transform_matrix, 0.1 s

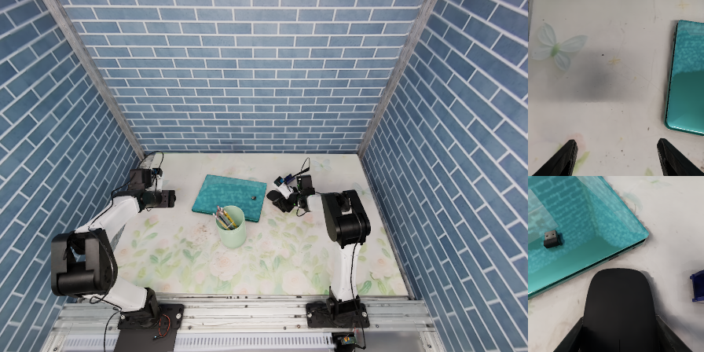R 459 -135 14, 47 60 -65, 78 -62 -1, 57. L 397 337 112, 57 0 -82, 0 -100 0, 73. Camera -127 -58 886, 64 -1 -77, -1 -100 1
right matrix: 0.411 0.781 0.471 0.459 0.505 -0.625 0.595 -0.135 0.759 -0.006 -0.651 0.014; gripper: 0.057
left matrix: 0.821 0.005 0.571 0.397 0.005 -1.000 0.002 0.337 0.571 0.001 -0.821 0.112; gripper: 0.073

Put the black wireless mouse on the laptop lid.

right matrix: 0.393 0.785 0.480 0.463 0.501 -0.620 0.604 -0.124 0.771 0.003 -0.636 0.073; gripper: 0.017
left gripper: 0.074
